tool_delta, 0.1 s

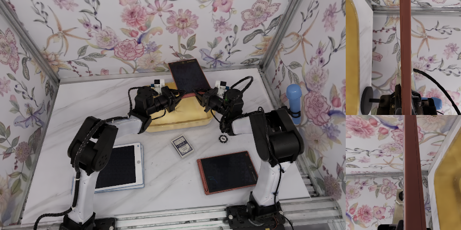R 80 679 568, -75 4 66, 0 100 -6, 6. L 29 677 557, 86 4 51, 3 -100 3, 5. Camera 847, -2 84 55, 100 2 0

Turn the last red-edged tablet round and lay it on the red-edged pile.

R498494493502501497499 L496508502497485500495
